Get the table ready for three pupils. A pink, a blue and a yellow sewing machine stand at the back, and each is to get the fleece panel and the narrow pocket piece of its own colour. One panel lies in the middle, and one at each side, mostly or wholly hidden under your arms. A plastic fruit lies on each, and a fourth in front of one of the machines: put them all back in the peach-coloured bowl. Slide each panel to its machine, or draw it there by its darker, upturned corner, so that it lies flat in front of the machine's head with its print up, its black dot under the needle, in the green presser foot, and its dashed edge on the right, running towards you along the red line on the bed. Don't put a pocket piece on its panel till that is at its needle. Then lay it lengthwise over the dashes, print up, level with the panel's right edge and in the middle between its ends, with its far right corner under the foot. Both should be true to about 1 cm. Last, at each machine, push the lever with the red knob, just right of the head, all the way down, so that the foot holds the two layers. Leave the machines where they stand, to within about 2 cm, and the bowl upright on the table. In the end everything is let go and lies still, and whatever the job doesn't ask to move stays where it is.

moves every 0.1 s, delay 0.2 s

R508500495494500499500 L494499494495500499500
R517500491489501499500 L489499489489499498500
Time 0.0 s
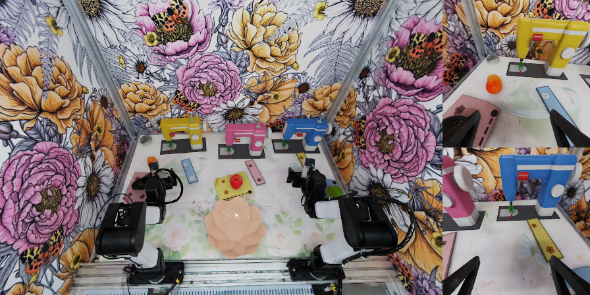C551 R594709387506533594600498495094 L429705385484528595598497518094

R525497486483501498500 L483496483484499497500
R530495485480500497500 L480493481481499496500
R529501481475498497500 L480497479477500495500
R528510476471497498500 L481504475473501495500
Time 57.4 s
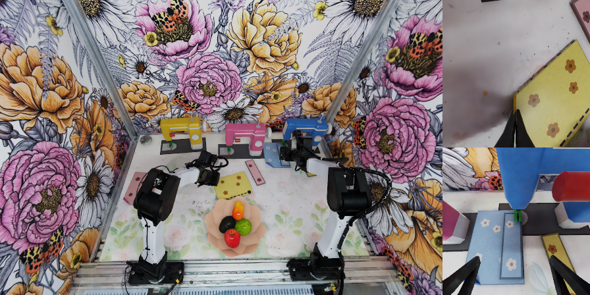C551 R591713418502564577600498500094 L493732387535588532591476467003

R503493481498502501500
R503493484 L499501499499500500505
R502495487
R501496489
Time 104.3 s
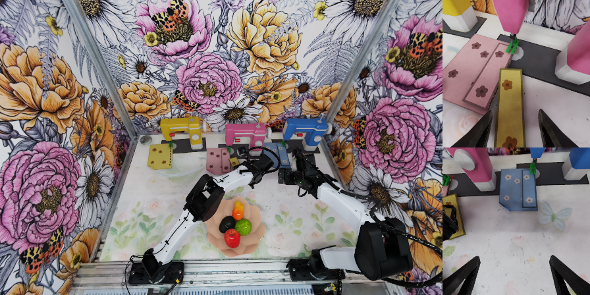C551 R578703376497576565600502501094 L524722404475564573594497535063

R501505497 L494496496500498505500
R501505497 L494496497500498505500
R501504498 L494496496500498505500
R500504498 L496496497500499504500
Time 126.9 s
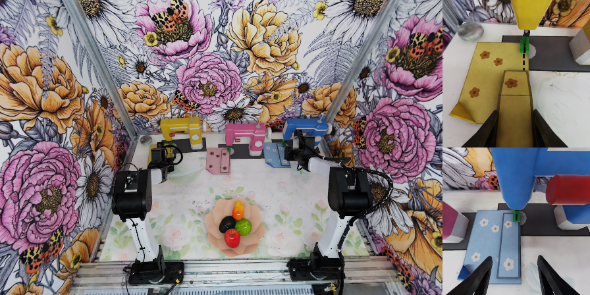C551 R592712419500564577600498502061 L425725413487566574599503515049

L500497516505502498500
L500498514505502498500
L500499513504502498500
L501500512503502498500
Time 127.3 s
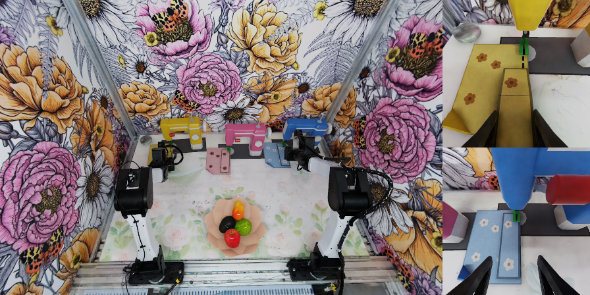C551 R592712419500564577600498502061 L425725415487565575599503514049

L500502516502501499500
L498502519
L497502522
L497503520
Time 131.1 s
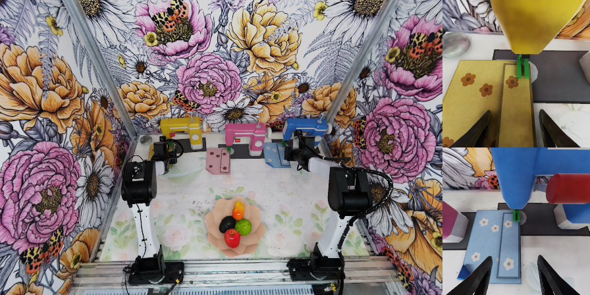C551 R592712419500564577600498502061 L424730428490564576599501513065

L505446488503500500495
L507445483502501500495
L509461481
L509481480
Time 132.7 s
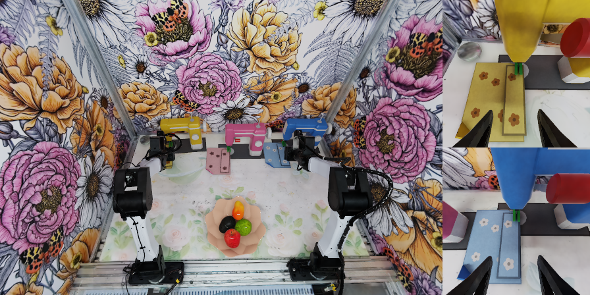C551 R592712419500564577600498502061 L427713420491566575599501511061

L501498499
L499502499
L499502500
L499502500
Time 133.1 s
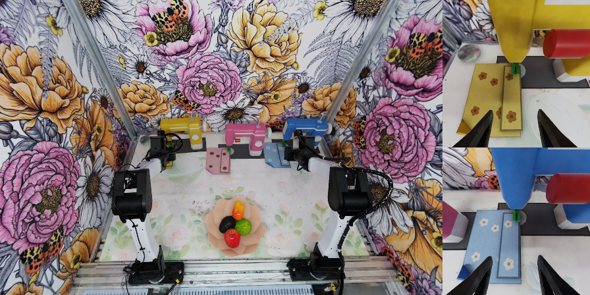C551 R592712419500564577600498502061 L428711419491565576599501510061

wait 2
R503490500504500500495 L503491501504500500495
R507479500507500500495 L507480501507500500495
R511466501512500500490 L511467503512500500490
R513449504518499499490 L515452506517500501490
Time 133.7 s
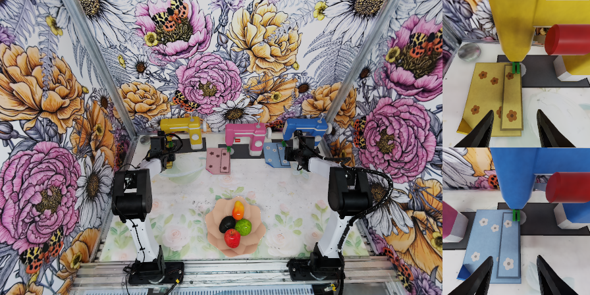C551 R593714418500565576600498501057 L428712418491565575599502511056

R512433509522498499490 L514445510519499501490
R511426513524498499490 L513446512519499501490
R509427515523497499490 L511448514518499500490
R509431515521497499490 L510450515516499500490
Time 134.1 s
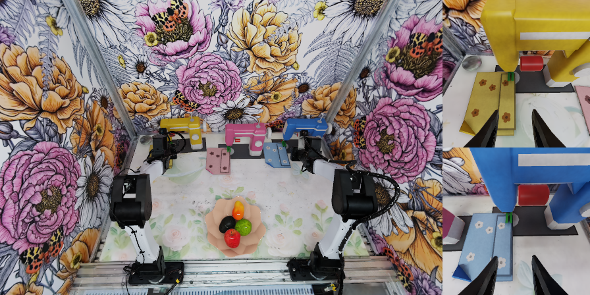C551 R598705418502557582600498499042 L433699419491554584600502510042

R507435522519497498490 L507452522515499500490
R505433530518497498490 L505451531514499500490
R501440540516497498490 L501456541513499500490
R499457544511498499490 L498472547508499499490
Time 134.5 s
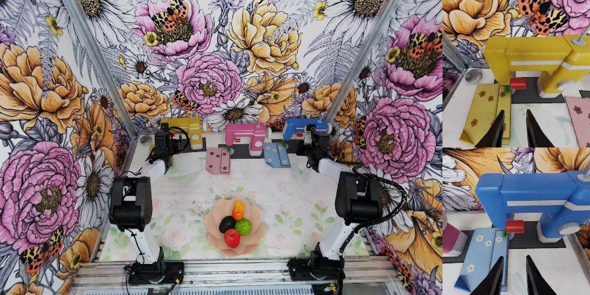C551 R602693422501546589600498499027 L436688423490545589599502510027

R498496533505498499490 L499510536502499499490
R496523519501498500491 L499538523498499499490
R496536507501498500492 L498551511498500500492
R496533505503498500494 L498550509500500500494
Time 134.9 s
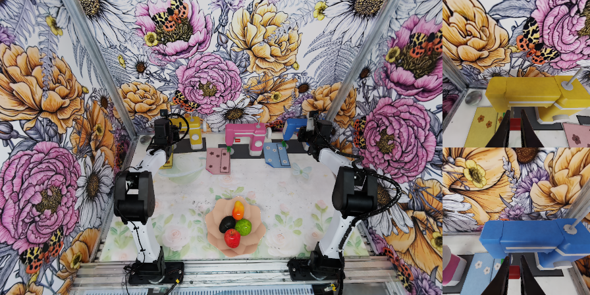C551 R603688433501540592600498500012 L436682433490538592599501511012

R496531504505498499495 L499549507501500500495
R495534504505499499500 L500547507502500499495
R495536503504499499500 L499552505
R496535503505499499500 L499556504
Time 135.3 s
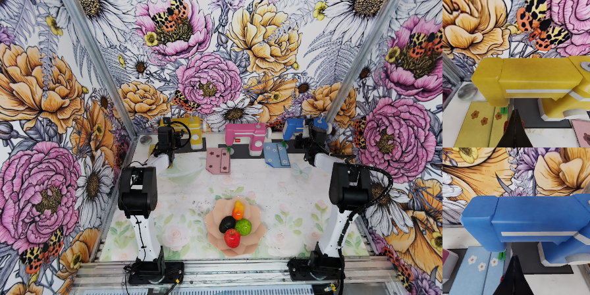C551 R603702433501541591600498500000 L436695434489538592599501511000

R498531503505499499500 L499554503
R498528503506499499500 L499551503
R497522503505499499500 L499542503501500499505
R496518503505499500500 L499536502
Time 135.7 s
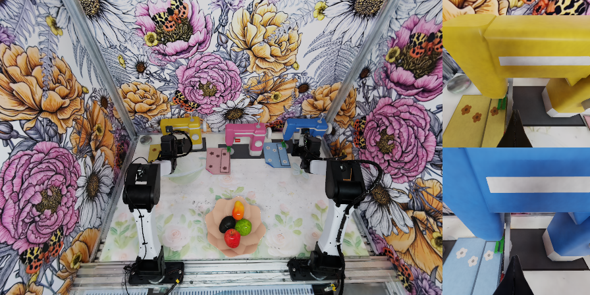C551 R603715433501541591600498500000 L436709434489539591599501511000

R496513501 L499526502
R496513499 L499520501
R496514497 L499517501
R496514496497499500500 L499516500
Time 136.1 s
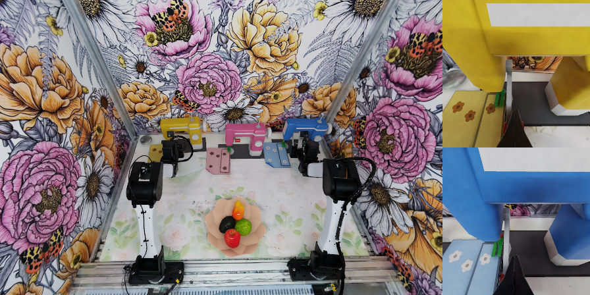C551 R603716434501535594600497500000 L436714434489538592599501511000

R497514496496499500500 L499516500
R497514496496499500500 L499517500
R498504496495499501500 L500506500
R498494496495499501500 L501495498
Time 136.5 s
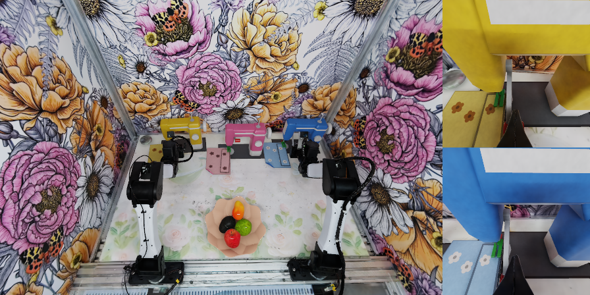C551 R603716434501533594600497500000 L436714435489536593599501511000

R498486491495499501500 L501487492497500500500
R497479487495499501500 L501479487497500500500
R498471479497500500500 L502471478497500500500
R498462473 L502462472
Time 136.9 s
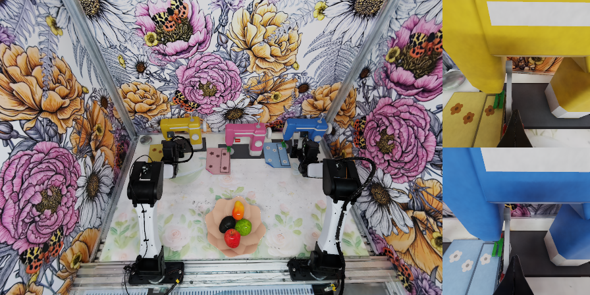C551 R602716433500536593600497501000 L436714434489537592599501511000

R499456471501500500531 L508456471500500500519
R501447473504500499531 L514455472502500500519
R502440475506501499540 L525464477500501500531
R502441474506501499533 L533476480498501500520
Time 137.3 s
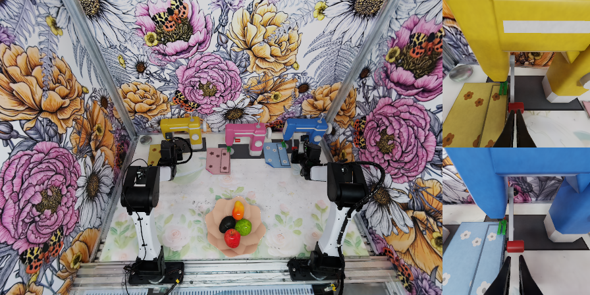C551 R601717421500547588600499501030 L437707425490540591599501511018

R504449475504501499540 L537486484496500500530
R505457476502502500537 L537491485495500500520
R505463486503502499523 L536492487495499500514
R504466495505501499508 L534489489496498500500
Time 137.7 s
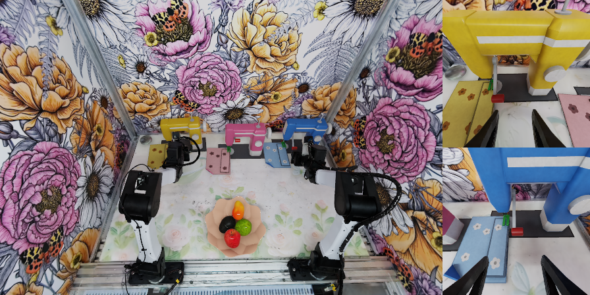C551 R601709412500550587600500500086 L451706420493544589600501507055

R504467502507501499500 L534485492498498499500
R504467504509501499500 L535481495499498499500
R505464505510501498500 L535480498500498499500
R505463506510501498500 L536482498499498499500
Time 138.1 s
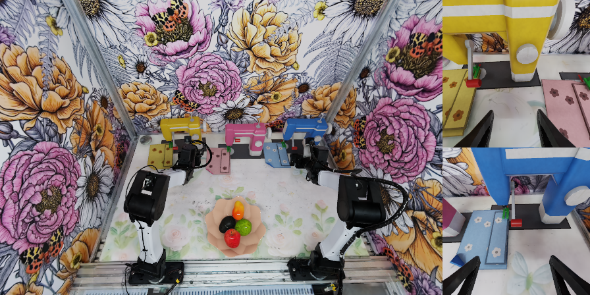C551 R601710409500554584600500500094 L463709416494551586600502505059

R504465506510501498500 L536488498497498499500
R503472506508501499500 L536494497496498500500
R502483506506500499500 L535500496494498500500
R502490505504500499500 L535504495494498501500
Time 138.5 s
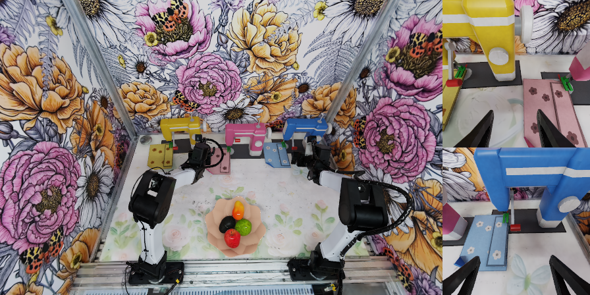C551 R601704409501549587600499500094 L477706415497552585600500504059

R502493505 L535503495494498501500
R501494504 L535501495494498501500
R500495503 L535500494494498501500
R500497503 L533500494494498501500
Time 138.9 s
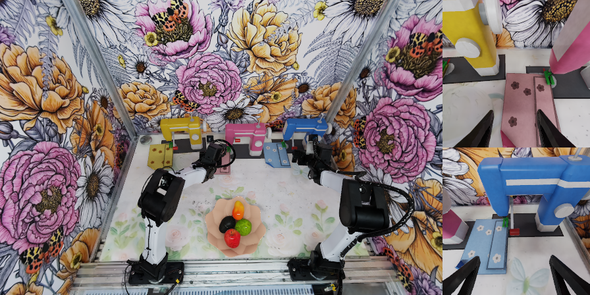C551 R602702410501546589600499499094 L490709413498557582600501502059

L521499496496497501500
L517500496496497501500
R500503500 L514499497496497501500
R500503499 L516497498497498501500
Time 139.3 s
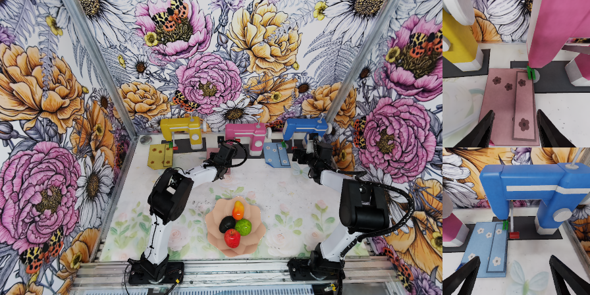C551 R602700411501545589600499499094 L500711412499561579600500501059

R500503499 L516495497498499502500
R500503499 L513496497498499502500
R500503499 L510496498498498502500
R500503499 L507495499498498502500
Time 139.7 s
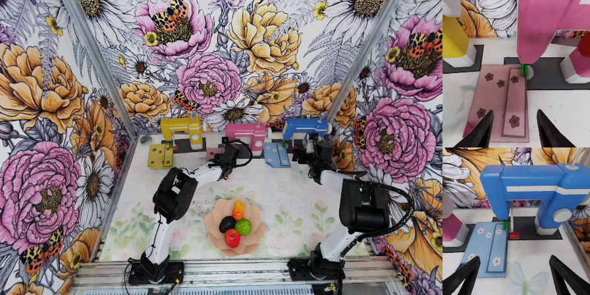C551 R602700411501545589600499500094 L506712411500563577600499501059

R500503499 L507495499
R499503499 L507494499
R500503499 L508494499
R500503499 L506494499
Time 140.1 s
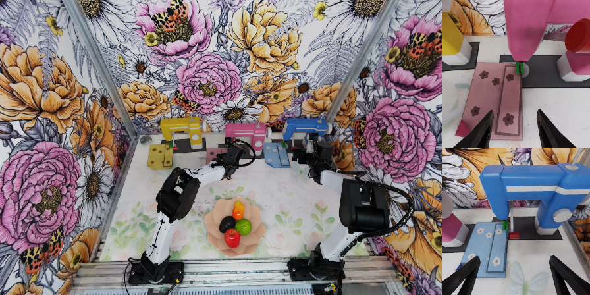C551 R602700411501545589600499499094 L508713411499565576600499501059

R500503499 L503493500
R499502499 L500492501
R499502499 L499492502
R499503499 L500492502
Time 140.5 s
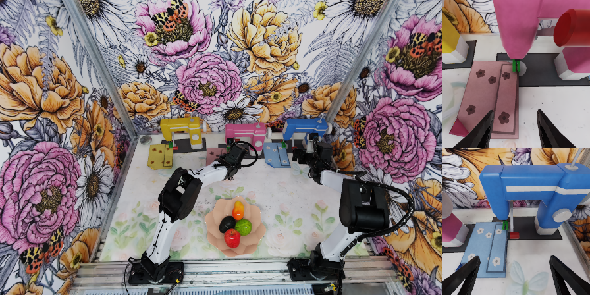C551 R602700411501545589600499499094 L510713410499565576600500501059

R499503499 L500492502
R499502500 L500493501
R500502500 L499496499
R500502499
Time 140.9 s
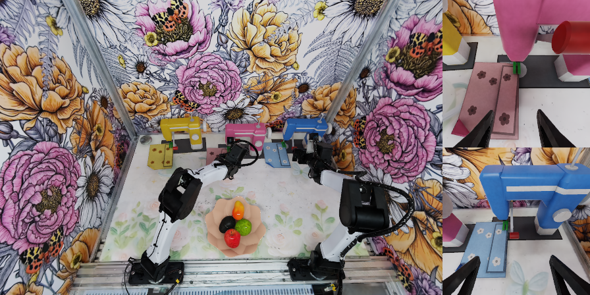C551 R602700411501545589600499499094 L510711411498564577600500502059

R499502500
R499502500
R500502500
R500502500 L501498500
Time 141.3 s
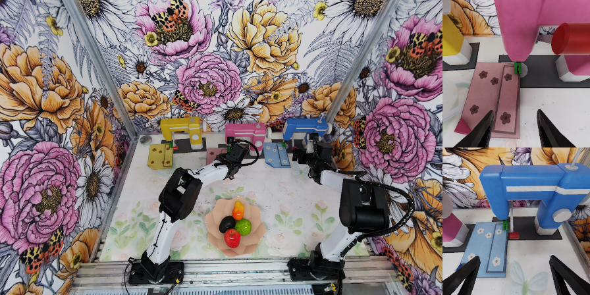C551 R602700411501545589600499499094 L510712411497565576600502503059

R500502500 L501498500
R500502499 L501498500
R500502500 L501498501
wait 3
L500498501
hold
L504488501503500499495
L509478501507500499495
L513466501511500499490
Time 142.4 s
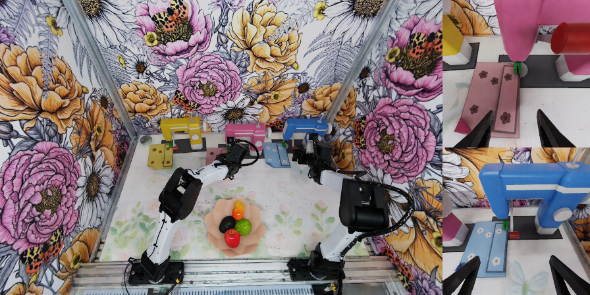C551 R602701411501545589600499499094 L510712411497565576600502503058

L516456502515500499490
L516446505517500499490
L514438509519499499490
L511432512519499498490
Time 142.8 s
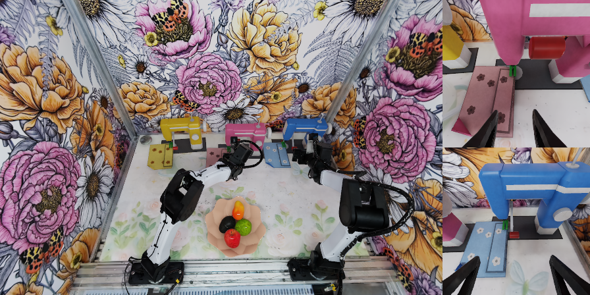C551 R602701411501545589600499499094 L515707410497559581600502502044

L509431513518499498490
L506437518516499498490
L505442524514500499490
L502457532510500500490
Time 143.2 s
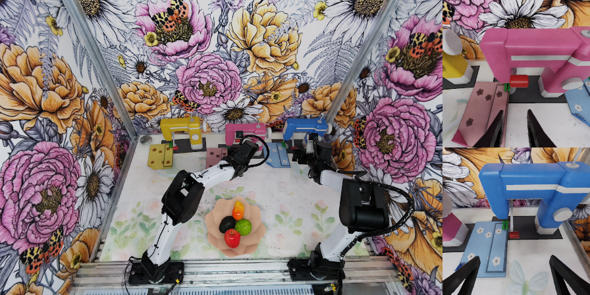C551 R602701411501545589600499499094 L519692414497546589600501503029

L499476539506500501490
L496515532501500504490
L493547522496500506491
L496562509495502506493
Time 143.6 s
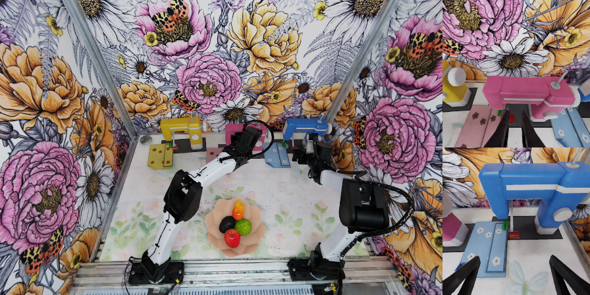C551 R602701411501545589600499499094 L521675423498534594600495504014

L501561504497502504494
L502558502498503502495
L503553503
L501555501
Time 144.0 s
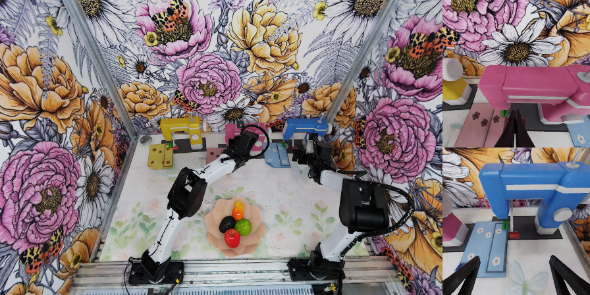C551 R602701411501545589600499499094 L520691425496538592600500505000

L501561500499502501500
L501563499498502502500
L500561499498502502500
L500551499498502502500
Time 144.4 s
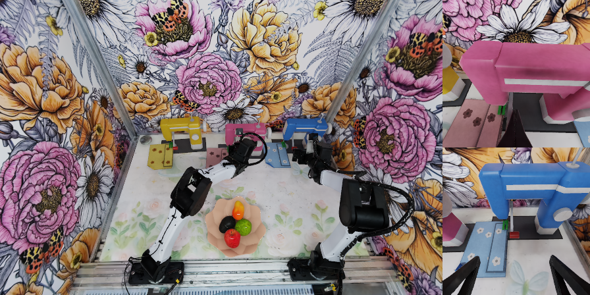C551 R602701411501545589600499500094 L520704426496537593600499505000

L499542498
L499531498
L498524497498502502500
L498521497498502502500
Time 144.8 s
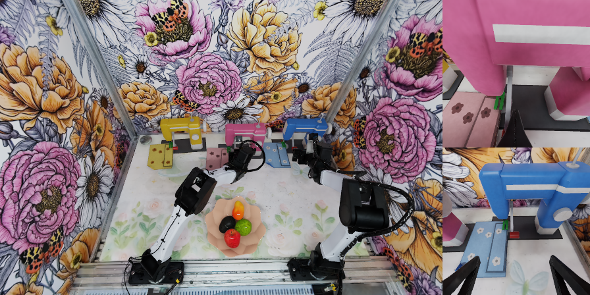C551 R602701411501545589600499500094 L520713426496537593600499505000

L498521496498502502500
L498522496497502502500
L498521497497502503500
L498510497497502503500
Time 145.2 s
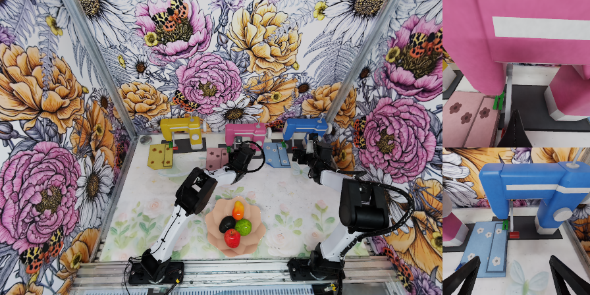C551 R602701411501545589600499500094 L520713426496536593600498505000

L499496497497502503500
L498487492497502502500
L498479488497502502500
L498471478497502502500
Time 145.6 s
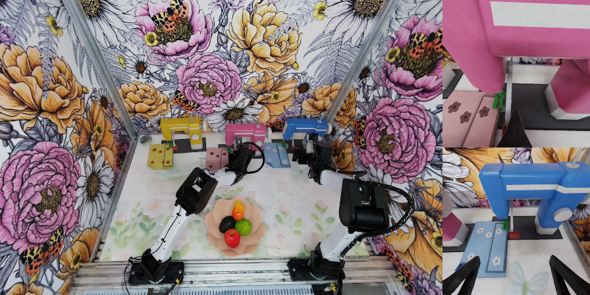C551 R602701411501545589600499500094 L520714426496536593600499504000

L499463471
L496456467499500500531
L494450467501499498531
L487452473501497497540
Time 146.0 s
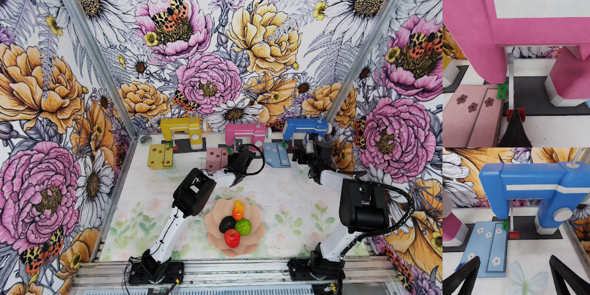C551 R602701411501545589600499500094 L520713418498541591600504501011

L481459480501496496533
L480467485501496496523
L481474488500496497507
L484476491500497497532
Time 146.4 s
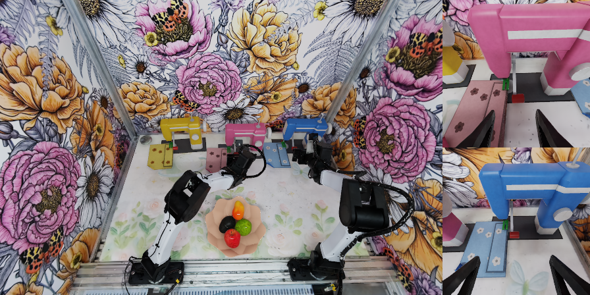C551 R602701411501545589600499500094 L517706411498543590600503501062

L485475493501497497532
L486474493502497496517
L487473494502497496500
L487473495502497496500
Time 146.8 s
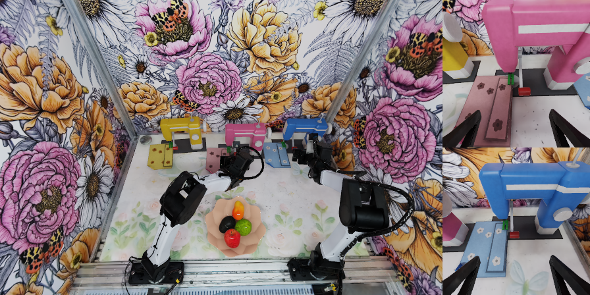C551 R602701411501545589600499500094 L515706408497545589600504501093

L486473496502497496500
L488474497502498496500
L490475499502498496500
L492476500502498496500
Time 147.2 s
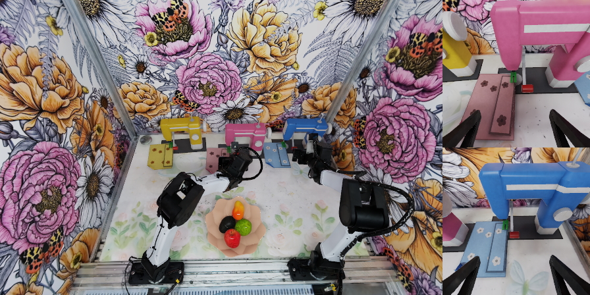C551 R602701411501545589600499500094 L513705406497546589600503502093

L494477500502498496500
L494477500502498496500
L494477500503498496500
L495478501503499497500
